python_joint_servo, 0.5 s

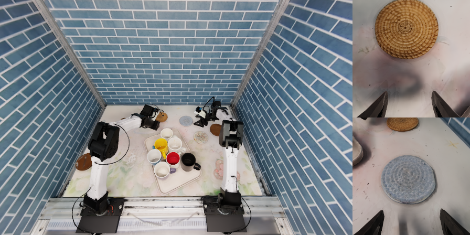R joints -5 150 124 -48 -51 -72, 552 -228 35, 24 76 -60, 96 -29 1, 74. L joints -21 131 96 -25 1 1, 507 95 33, 46 -20 -86, -40 -92 0, 61. Camera -56 -60 801, 64 -1 -77, -1 -100 1
right.servo_j([-0.080, 2.622, 2.163, -0.846, -0.893, -1.255])
right.gripper.move(0.074)
left.servo_j([-0.365, 2.286, 1.679, -0.436, 0.023, 0.022])
left.gripper.move(0.061)

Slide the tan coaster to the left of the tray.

right.servo_j([-0.077, 2.636, 2.173, -0.879, -0.916, -1.255])
right.gripper.move(0.073)
left.servo_j([-0.317, 2.406, 1.884, -0.422, 0.203, 0.260])
left.gripper.move(0.072)
